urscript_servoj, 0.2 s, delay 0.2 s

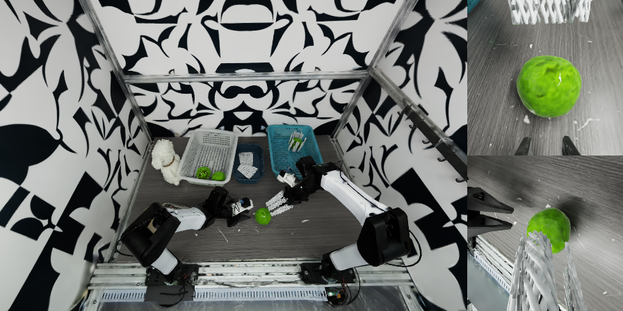R joints 16 86 67 -67 -34 0, 232 -139 145, -10 56 -82, 28 -78 -56, 0. L joints -38 90 32 20 36 26, 218 4 66, 11 -84 -52, -99 -13 0, 22. Camera -127 63 907, 63 0 -78, -1 -100 0
servoj([0.2759, 1.4929, 1.1631, -1.1713, -0.5996, -0.0069]) # right
rq_move(255) # right
servoj([-0.6545, 1.5782, 0.5503, 0.3517, 0.6335, 0.4616]) # left
rq_move(193) # left

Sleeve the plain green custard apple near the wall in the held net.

servoj([0.2704, 1.4839, 1.1608, -1.1702, -0.6073, -0.0132]) # right
servoj([-0.6587, 1.5831, 0.5494, 0.3424, 0.6274, 0.4624]) # left
rq_move(194) # left
